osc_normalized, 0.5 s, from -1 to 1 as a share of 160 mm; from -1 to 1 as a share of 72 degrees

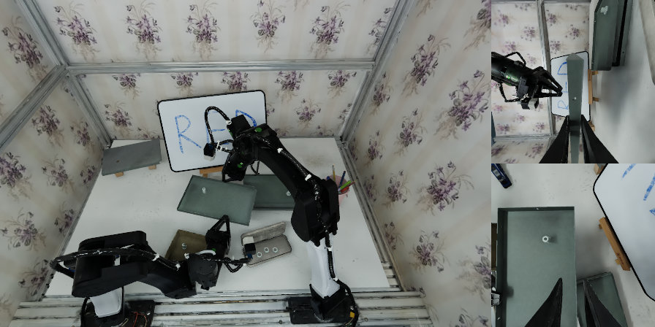R 374 -15 193, 12 48 -87, 97 -26 -1, 25. L 232 -13 146, 97 -25 -1, -1 2 -100, 12. Camera -146 -66 863, 65 -2 -76, -2 -100 0

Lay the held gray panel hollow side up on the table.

[0.071, 0.067, -0.083, 0.039, -0.030, 0.019, 0.44, 0.000, 0.000, 0.000, 0.000, 0.000, 0.000, 1.00]
